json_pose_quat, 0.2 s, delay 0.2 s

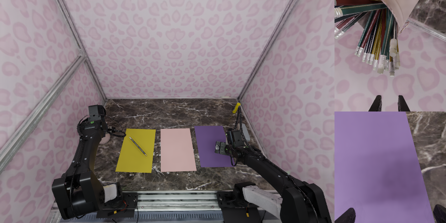R 256 -297 65, 50 -10 -86, -19 -98 0, 88. L 284 475 208, 29 69 -66, -88 -9 -47, 19. Camera -114 64 847, 65 -2 -76, -1 -100 1
{"right": {"position": [0.256, -0.297, 0.065], "rotation": [0.027, 0.960, -0.094, 0.263], "gripper": 0.088}, "left": {"position": [0.284, 0.475, 0.208], "rotation": [0.397, -0.731, 0.545, 0.100], "gripper": 0.019}}

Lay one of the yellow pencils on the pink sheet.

{"right": {"position": [0.255, -0.297, 0.065]}, "left": {"position": [0.295, 0.488, 0.186], "rotation": [0.393, -0.730, 0.551, 0.099]}}
